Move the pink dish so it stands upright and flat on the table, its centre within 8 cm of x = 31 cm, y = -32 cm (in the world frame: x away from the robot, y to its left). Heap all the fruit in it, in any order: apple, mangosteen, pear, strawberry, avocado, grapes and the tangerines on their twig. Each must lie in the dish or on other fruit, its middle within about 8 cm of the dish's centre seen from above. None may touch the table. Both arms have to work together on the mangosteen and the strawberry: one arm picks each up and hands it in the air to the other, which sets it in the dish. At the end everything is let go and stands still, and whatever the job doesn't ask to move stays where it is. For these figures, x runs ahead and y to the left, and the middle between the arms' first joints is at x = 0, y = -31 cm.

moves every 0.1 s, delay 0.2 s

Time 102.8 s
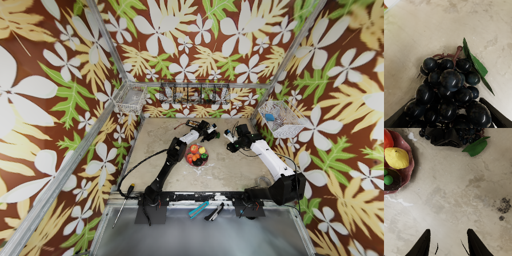C550 R570682357481592534583497556049 L547716411564569534544504410072

L501497500501500500460
L500497500501500500460
L500487500
L499478500501500499490
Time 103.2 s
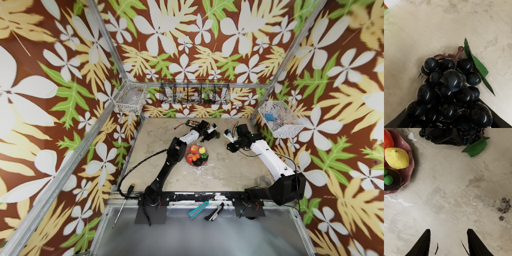C550 R570682357480592534583497556049 L547716411564568535544504410067

L497457498502500498490
L496437497503500498490
L487418485504502498490
L480404475505505497490
L469417456505510498490
L463439441503515498490
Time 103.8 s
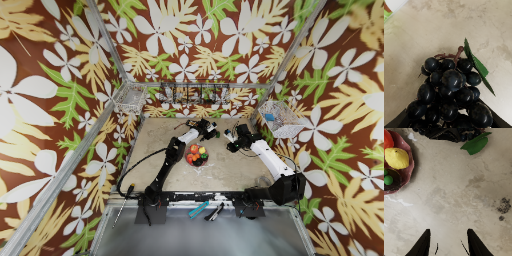C550 R570682357480592534583497556049 L544704407563570533543504410067

L457466433501518500490
L456480435501519499490
L457482436502520498490
L458478435503521495490
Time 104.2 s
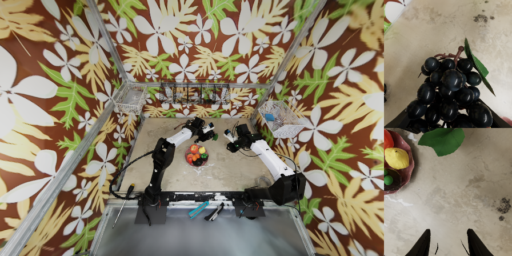C550 R570682357480592534583497556049 L532691388566571525532503405067

L465479439504519494490
L469487442504518493490
L483505459503513494490
L494519475502509495490
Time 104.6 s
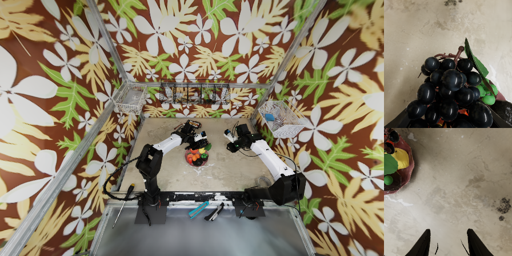C550 R570682357480592534583497556049 L516690365569571513515503401067

L504519492503506495490
L507513501503504495490
L509503504503503495490
L508500503502503495490
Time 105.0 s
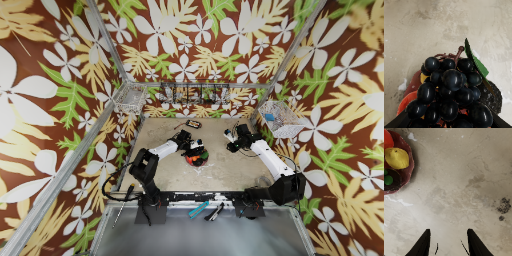C550 R570682357480592534583497556049 L513698358570570509510503401067

L506499501501503496490
L504498500500503497490
L504499499499503497490
L504499498499503498490
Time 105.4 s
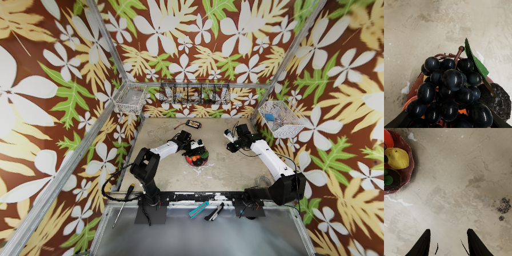C550 R570682357480592534583497556049 L513698360572569511510505401067

L504499498499502498490
L503498499
L501497501
L501498501
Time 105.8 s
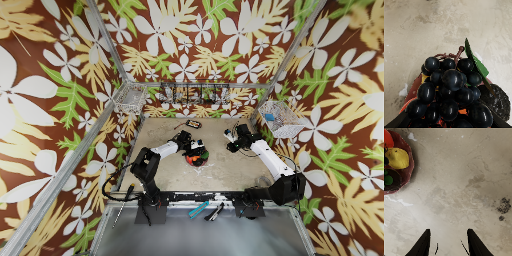C550 R570682357480592534583497556049 L514698359573568509508504400067

L501499501
hold
L500498502
L500498502
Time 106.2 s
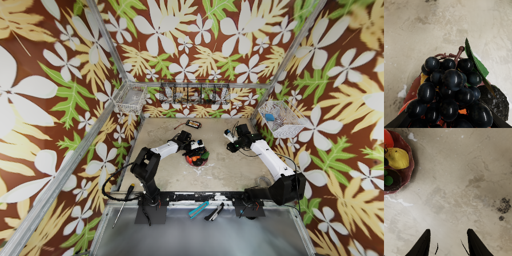C550 R570682357480592534583497556049 L515698359573567508508504400067

L500498502
L501498501
L501498501
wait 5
L499500500500500500526
L499500500500500500526
L499500500500500500523
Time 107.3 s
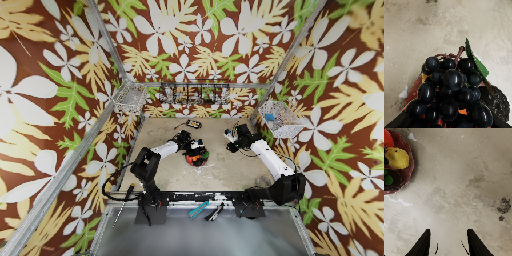C550 R570682357480592534583497556049 L515698359573567508508504400069

hold
hold
hold
hold
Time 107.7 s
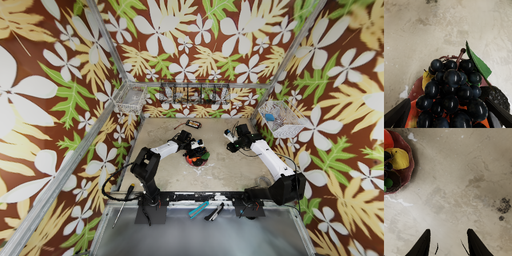C550 R570682357480592534583497556049 L515698359574567509508504400091

L494493498
L488485497
L472470496
L459455496
L442451494500501501500
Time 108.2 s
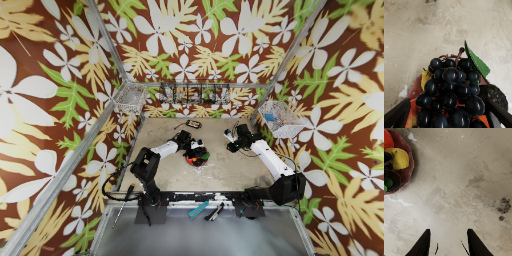C550 R570682357480592534583497556049 L512696359573568508508503400092

L432457490499502502500
L431475484496503502500
L436488480494504502500
L450494478494505501500
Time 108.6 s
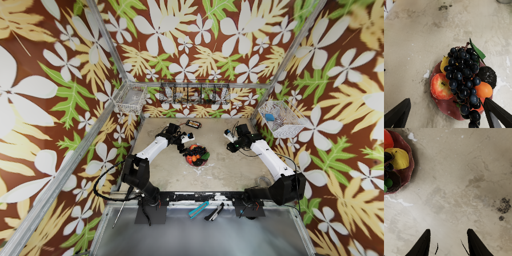C550 R570682357480592534583497556049 L492680364573567515512509401092

L461493479495506499500
L479494481496506498500
L492497484496505498500
L500500486496504498500
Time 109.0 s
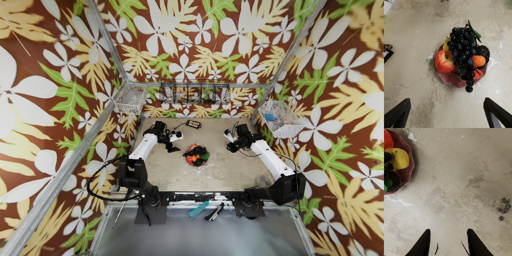C550 R570682357480592534583497556049 L478678362572568513511508401092

L501500489496502499500
L500500491496501499500
L500500492496501499500
L500500494497501499500
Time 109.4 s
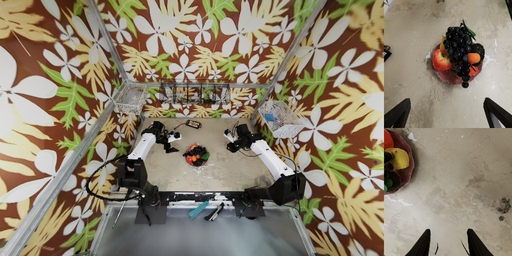C550 R570682357480592534583497556049 L477677360573568510508507401092

L500500496
hold
hold
hold
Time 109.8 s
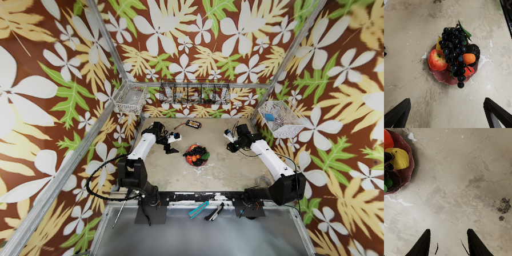C550 R570682357480592534583497556049 L477677358574567508507504400092

hold
hold
hold
hold
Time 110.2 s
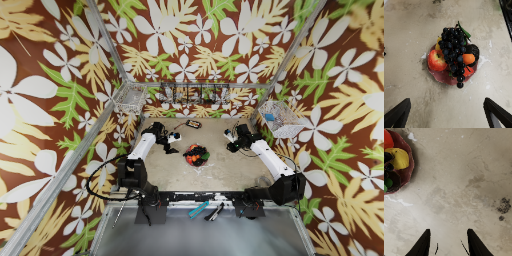C550 R570682357480592534583497556049 L477677358574567507507504400092

hold
hold
hold
hold
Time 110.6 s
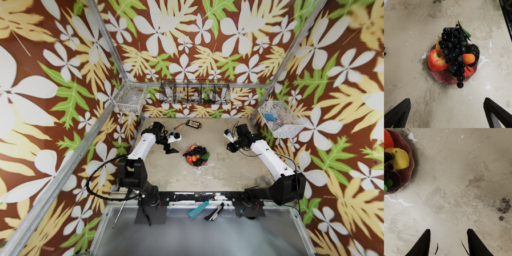C550 R570682357480592534583497556049 L477677358574567508507504400092

hold
hold
hold
hold
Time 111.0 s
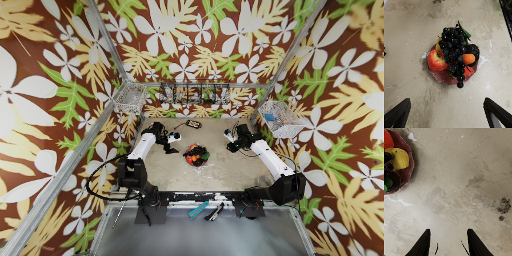C550 R570682357480592534583497556049 L477677358574567508507504400092

done
